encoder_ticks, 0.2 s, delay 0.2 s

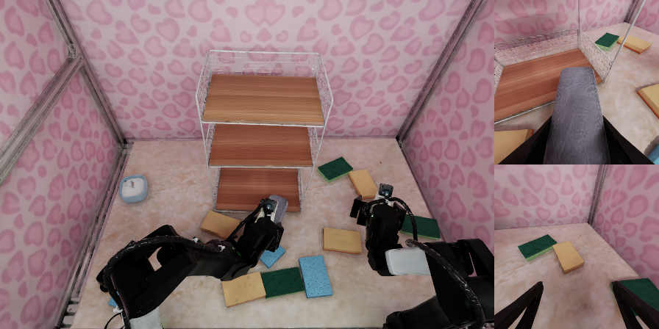R joints 4 89 19 50 25 3, 376 -346 105, 89 -35 -31, -33 -94 10, 94. L joints -53 102 43 26 -25 -14, 323 -8 78, 79 -35 -51, -41 -91 -1, 62. Camera -111 55 885, 64 0 -77, 0 -100 -1
2096,3055,2267,2619,2337,2077,94,1443,3210,2536,2345,1769,1885,62

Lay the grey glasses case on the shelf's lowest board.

2096,3055,2267,2619,2337,2077,94,1484,3277,2626,2318,1731,1861,22
